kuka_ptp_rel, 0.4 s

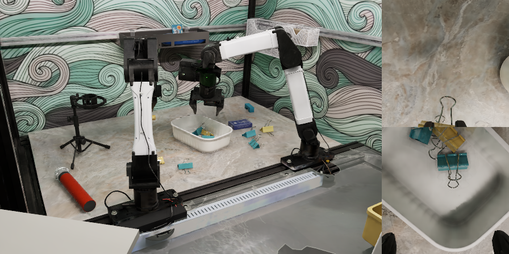R joints 52 109 94 -70 22 87, 277 -47 150, 34 -17 -92, -57 -82 -5, 73. L joints -23 116 101 -55 0 -2, 431 120 140, 31 -13 -94, -38 -93 0, 19. Camera -756 567 603, 81 -43 -39, -47 -88 0

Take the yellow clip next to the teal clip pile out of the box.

R: PTP_REL {A1 0.06, A2 0.10, A3 0.09, A4 -0.05, A5 0.21, A6 0.32}
R: GRIP(74.1)
L: PTP_REL {A1 0.12, A2 0.39, A3 0.55, A4 -0.57, A5 0.19, A6 0.13}
L: GRIP(0.0)
